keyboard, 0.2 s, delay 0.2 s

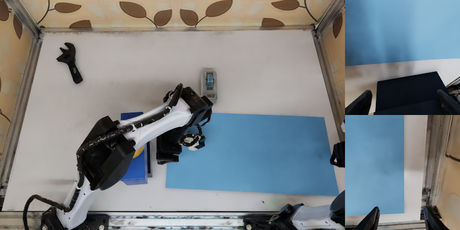R 499 780 183, 3 100 1, 100 -3 -6, 59. L -50 808 233, -38 91 -18, 6 -17 -98, 85. Camera 857, -1 92 40, 100 1 0

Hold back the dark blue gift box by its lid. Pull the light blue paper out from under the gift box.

R> f1 L> d3 r5 x1
